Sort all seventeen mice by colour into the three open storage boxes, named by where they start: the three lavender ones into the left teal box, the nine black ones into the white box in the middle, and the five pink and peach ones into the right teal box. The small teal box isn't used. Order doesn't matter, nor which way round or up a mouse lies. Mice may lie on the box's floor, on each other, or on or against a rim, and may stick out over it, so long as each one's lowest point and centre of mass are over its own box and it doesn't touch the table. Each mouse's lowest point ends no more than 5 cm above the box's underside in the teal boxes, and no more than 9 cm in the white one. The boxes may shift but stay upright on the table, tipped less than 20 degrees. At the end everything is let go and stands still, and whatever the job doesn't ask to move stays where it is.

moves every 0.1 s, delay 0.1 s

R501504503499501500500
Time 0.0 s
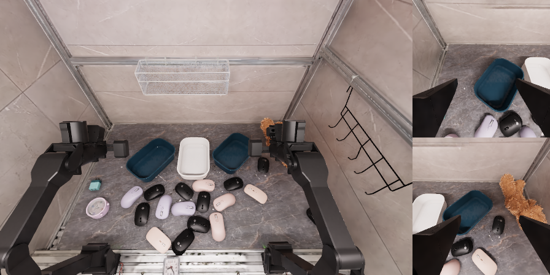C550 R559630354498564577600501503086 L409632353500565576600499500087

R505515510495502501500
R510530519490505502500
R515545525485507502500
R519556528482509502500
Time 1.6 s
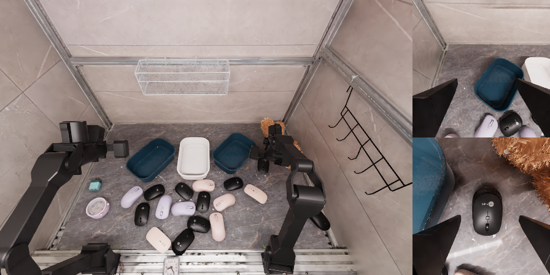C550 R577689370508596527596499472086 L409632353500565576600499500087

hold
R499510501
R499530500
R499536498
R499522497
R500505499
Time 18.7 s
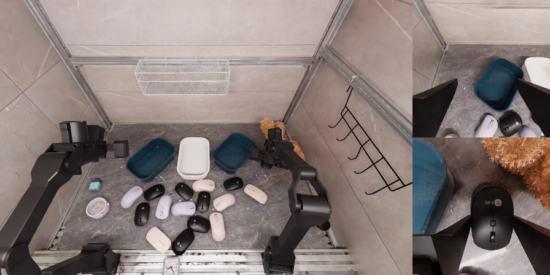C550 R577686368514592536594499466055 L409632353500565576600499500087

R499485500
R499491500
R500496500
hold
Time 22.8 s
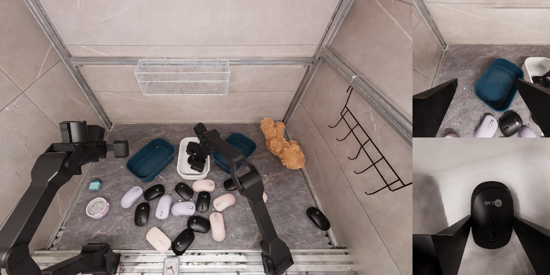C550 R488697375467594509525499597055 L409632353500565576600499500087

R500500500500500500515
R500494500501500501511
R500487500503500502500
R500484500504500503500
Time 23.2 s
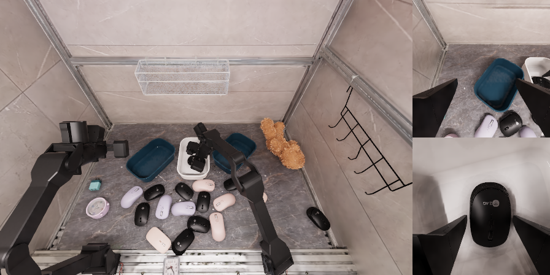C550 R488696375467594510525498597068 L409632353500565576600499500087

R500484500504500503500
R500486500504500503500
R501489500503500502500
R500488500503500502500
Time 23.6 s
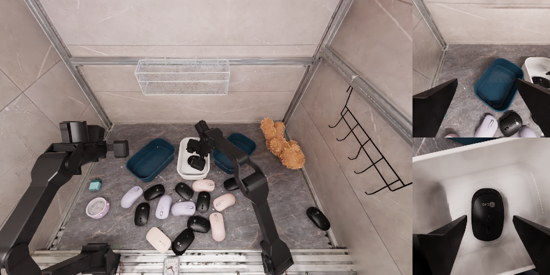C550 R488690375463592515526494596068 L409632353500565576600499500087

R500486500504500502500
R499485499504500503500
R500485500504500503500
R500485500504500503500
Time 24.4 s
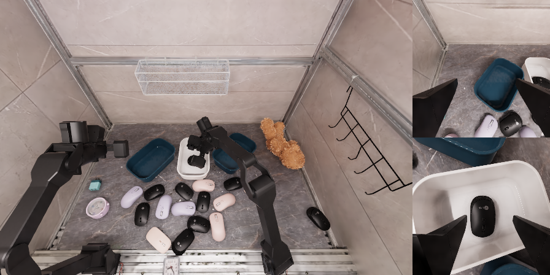C550 R487681375458588523526487596068 L409632353500565576600499500087

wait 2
R505500500
R518499499499502498500
R536501495498505496500
R553500491497508495500
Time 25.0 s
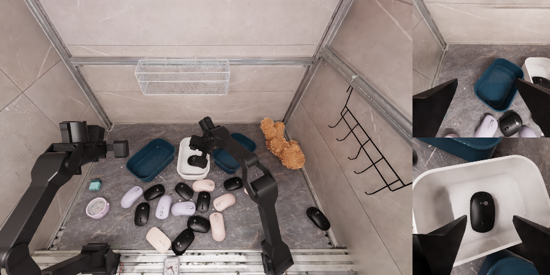C550 R492680375460589523528488595068 L409632353500565576600499500087

R566502484495510493500
R573503477495511492500
R577505468494511492500
R577508459492512492500
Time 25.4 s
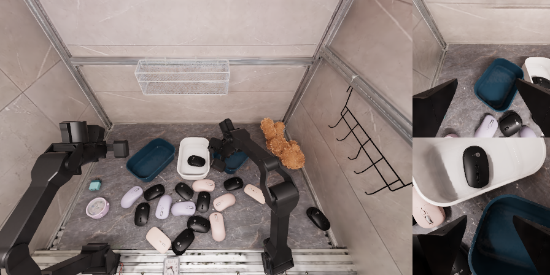C550 R518681368471593522540490591068 L409632353500565576600499500087

R573509452492512493500
R565511447492511493500
R556512446492510494500
R545512449492509495500
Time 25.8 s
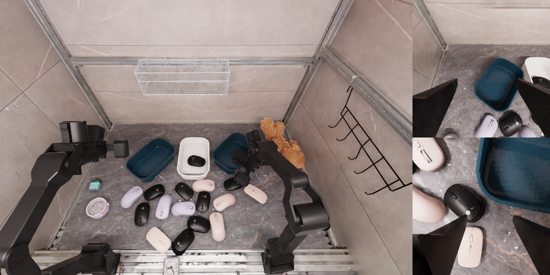C550 R546683348484597516553495585068 L409632353500565576600499500087

R535511455493508497500
R523509466495505498500
R513506479497503499500
R505503491
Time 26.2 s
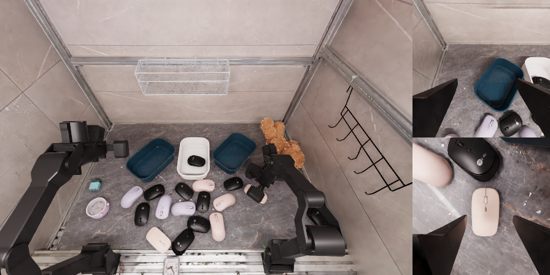C550 R559687332489599509560500580068 L409632353500565576600499500087

hold
hold
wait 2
R500508501
R500525502
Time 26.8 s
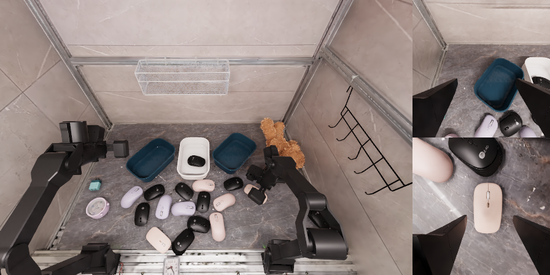C550 R559688331489599508561500579068 L409632353500565576600499500087

R500539500
R500534499
R500516499
R500503500
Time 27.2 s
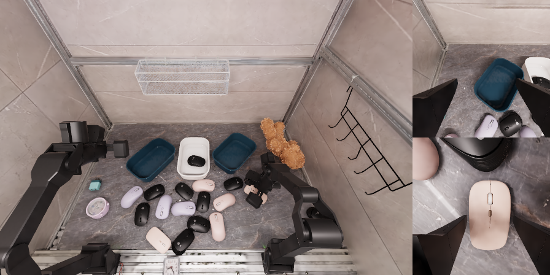C550 R559699331489599509561500579068 L409632353500565576600499500087

hold
hold
hold
hold
R499500500500500500475
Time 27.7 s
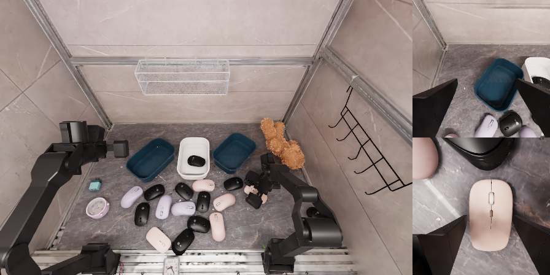C550 R559700331489599508561500579068 L409632353500565576600499500087

R500500500500500500475
R500500501500500500486
R500500501500500500492
R500493501500500500492
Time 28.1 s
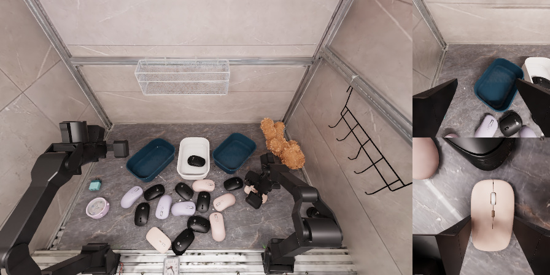C550 R559700331489599508561500579051 L409632353500565576600499500086

R500488500500500500492
R500485500
R500485499
R501488500
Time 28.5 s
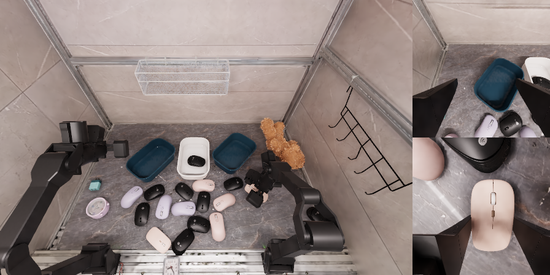C550 R559695331489599508561500579051 L409632353500565576600499500086

R501487500
R500486500
R500484501
R500485501
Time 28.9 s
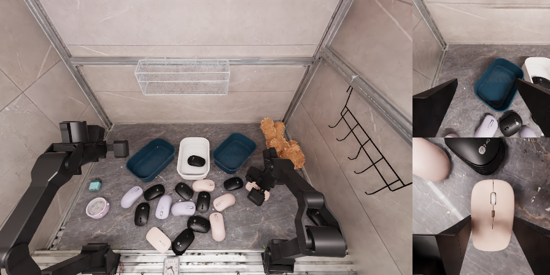C550 R559690331489599508561500579051 L409632353500565576600499500086

R500488500
R500494500
R501498500
hold
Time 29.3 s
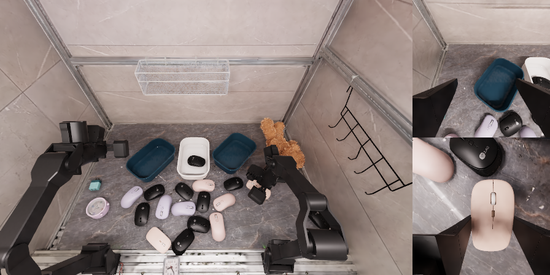C550 R559686331489599508561500579051 L409632353500565576600499500086

hold
R499499504
R496495514501502500490
R491492527501504500490
R486488539502505500490
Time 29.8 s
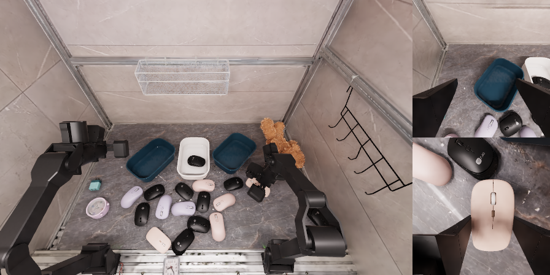C550 R558685335489599509562500579051 L409632353500565576600499500086

R481488547502506500490
R475489551503507501490
R470491552503507501490
R467493551503507501490
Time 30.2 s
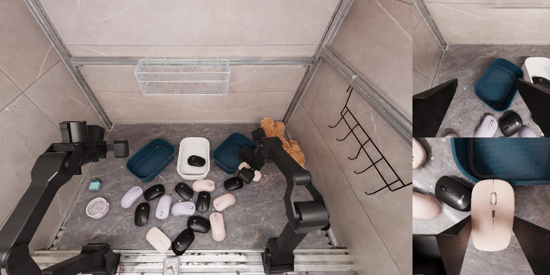C550 R550681353490599513569498573051 L409632353500565576600499500086

R465496547503507501490
R466499541502506502490
R469500533502505502490
R475501524501504502490
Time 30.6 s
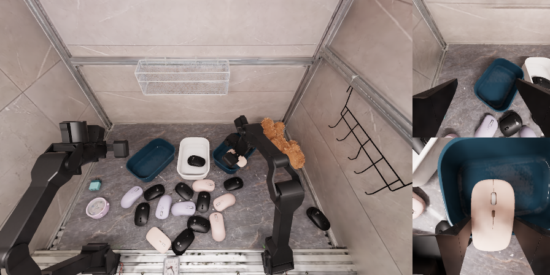C550 R536680371489598517575496566051 L409632353500565576600499500086

R485501514501503501490
R494500506
hold
hold
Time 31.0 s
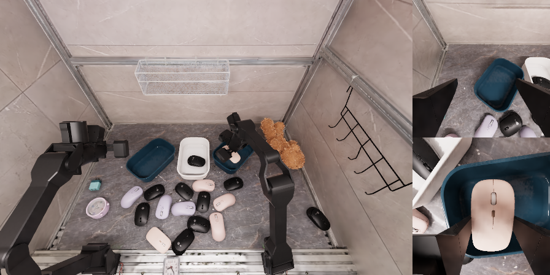C550 R531681376489598518577497564051 L409632353500565576600499500086

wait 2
R500517501498500499490
R500548501494500498490
R501559498492500498490
R500536497495500499490
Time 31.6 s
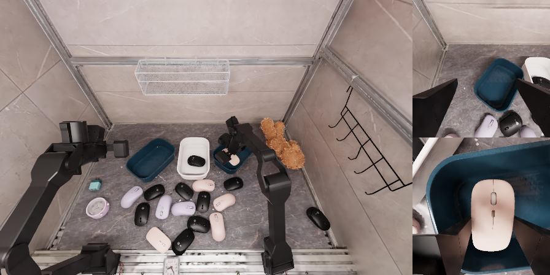C550 R531692376490599514577499564051 L409632353500565576600499500086

R500508500
hold
hold
hold
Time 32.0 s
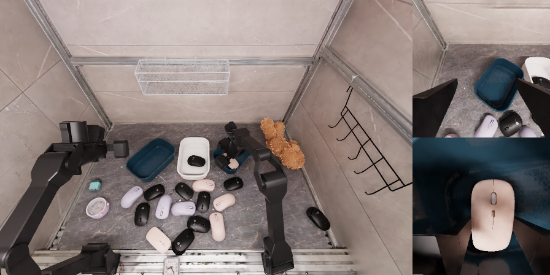C550 R531697376491599511577500564051 L409632353500565576600499500086

hold
R500500500500500500519
R500500499499500500519
R501494499499500500514
R500488500
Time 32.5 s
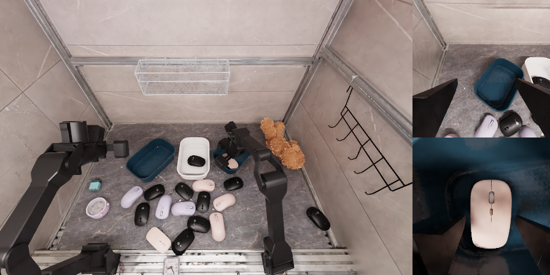C550 R531697375491599511577500564070 L409632353500565576600499500086

R499486500
R499484500
R500485500
R500486500
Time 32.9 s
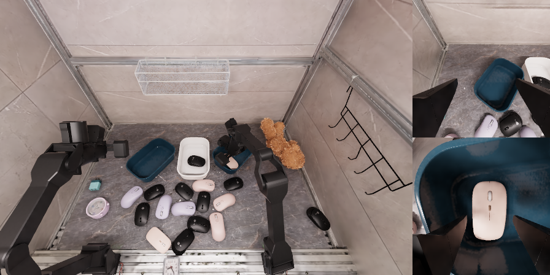C550 R531691375491599510577500564068 L409632353500565576600499500086

R500486500
R500486500
R499485500
R500484500
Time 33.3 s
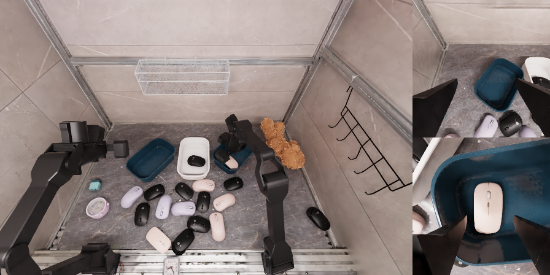C550 R531686375491599510577500564068 L409632353500565576600499500086

R500485500
R500486500
R500492500
R500498500
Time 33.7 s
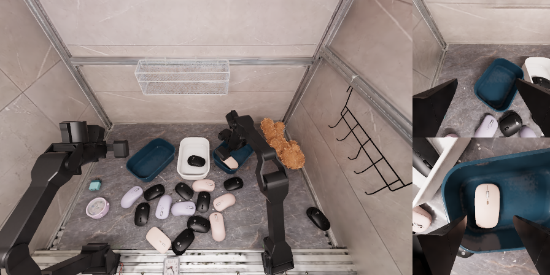C550 R531680375491599511577500564068 L409632353500565576600499500086

hold
hold
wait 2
R499500499501499500500
R498500494500495500500
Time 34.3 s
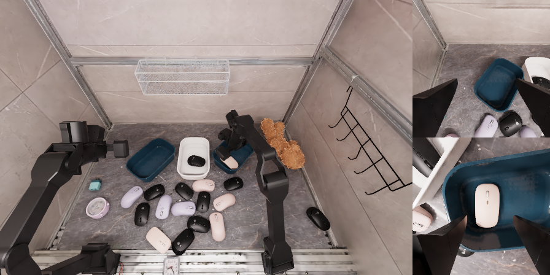C550 R531680375491599511577500564068 L409632353500565576600499500086

R495501488500490500500
R493501482499485500500
R491501476499480501500
R491500472499477501500
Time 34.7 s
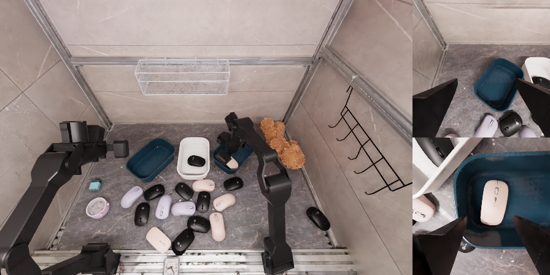C550 R529680370489599509566501575068 L409632353500565576600499500086

R490502467499474501500
R490503464499471502500
R491504460500469502500
R492504458500469503500
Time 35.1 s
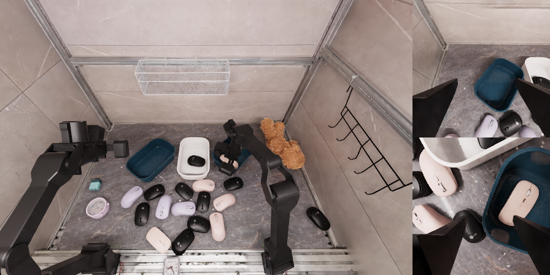C550 R526681357485599502534503594068 L409632353500565576600499500086

R492506457500469503500
R494507458501470504500
R496508458501471504500
R497507460501472504500
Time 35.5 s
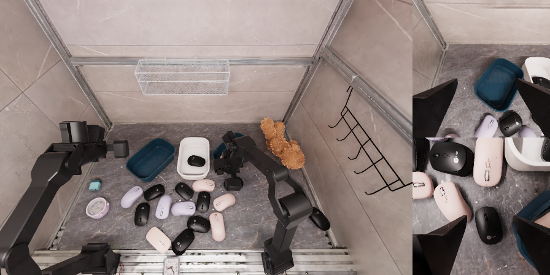C550 R523683340480598494492504600068 L409632353500565576600499500086

R498506464501476504500
R499507469501479504500
R500506474501483504500
R501505480501487503500
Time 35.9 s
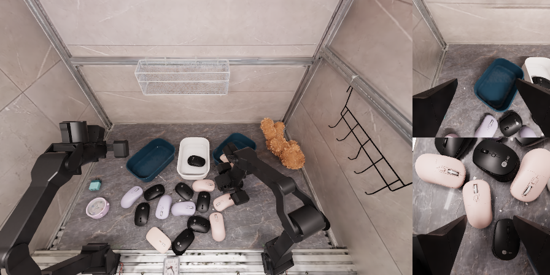C550 R523685326477597488461502592068 L409632353500565576600499500086

R500503488501492502500
R500501495500497501500
hold
hold
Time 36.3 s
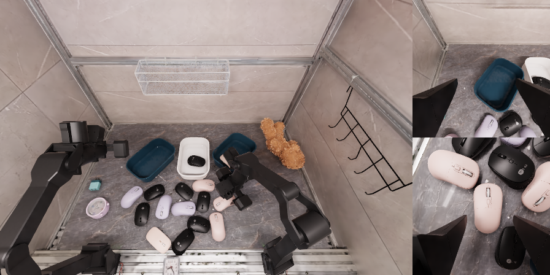C550 R523686322476596486452500588068 L409632353500565576600499500086

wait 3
R499512501
R499534501
R500540499
R500523498
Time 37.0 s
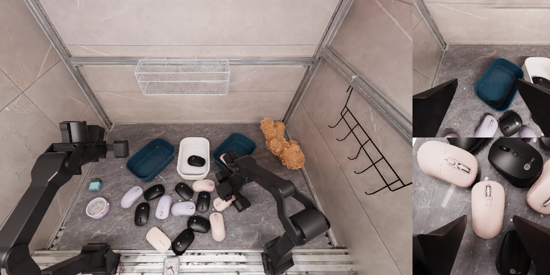C550 R523694322476596487452500588068 L409632353500565576600499500086

R500506499
hold
hold
hold
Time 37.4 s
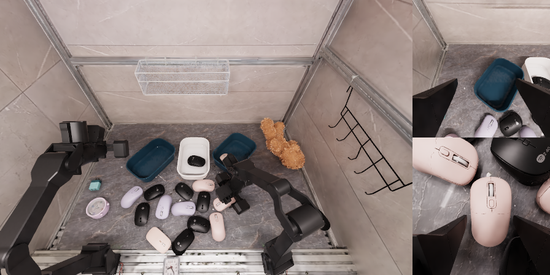C550 R523697322476596487452500588068 L409632353500565576600499500086

hold
R500500500500500500474
R500500500500500500474
R499500500500500500486
R499499500500500500492
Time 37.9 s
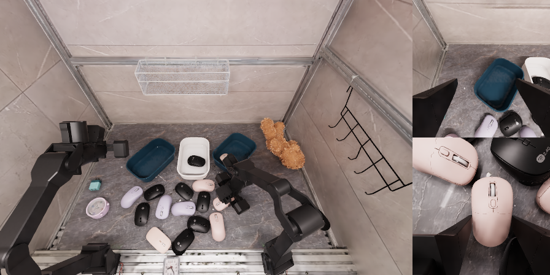C550 R523697322476596487452500588052 L409632353500565576600499500086

R501493500500500500492
R500488500500500500492
R500484500
R500484500
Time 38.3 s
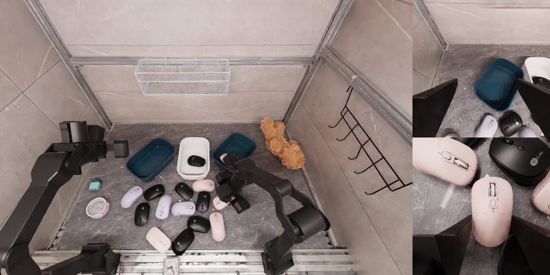C550 R523694322476596487452500588052 L409632353500565576600499500086

R500484500
R500485500
R500485500
R500485501
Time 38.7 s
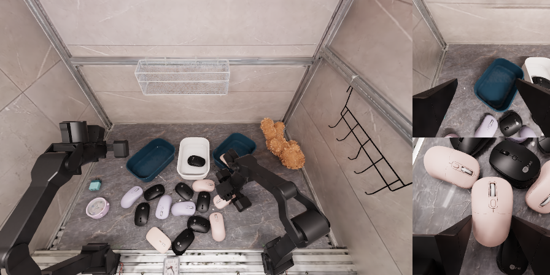C550 R523688322476596486452501588052 L409632353500565576600499500086

R499484500
R500484500
R500490500
R500497500
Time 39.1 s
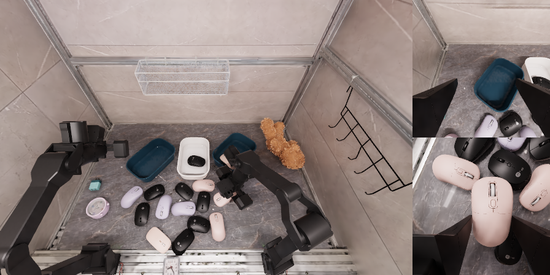C550 R523683322476596486452500588052 L409632353500565576600499500086

hold
hold
R500500503500502500490
R500498511501506499490
R501496523502512499490
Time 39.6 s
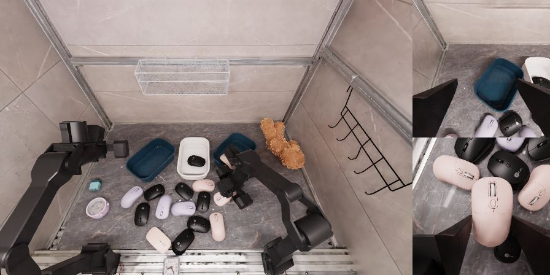C550 R523682323476596487453500589052 L409632353500565576600499500086

R503494535502518498490
R505493544503523498490
R508492551503527498490
R512492557503531498490
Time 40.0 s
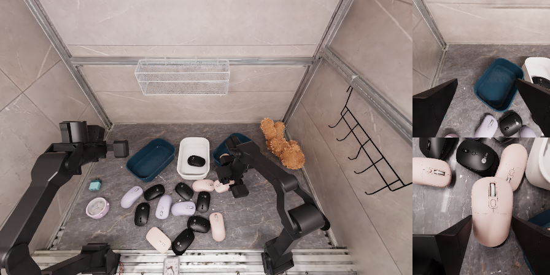C550 R524680337476597496478498598051 L409632353500565576600499500086

R517491562504534499490
R520492563505535500490
R523492562505536501490
R527493560505536502490
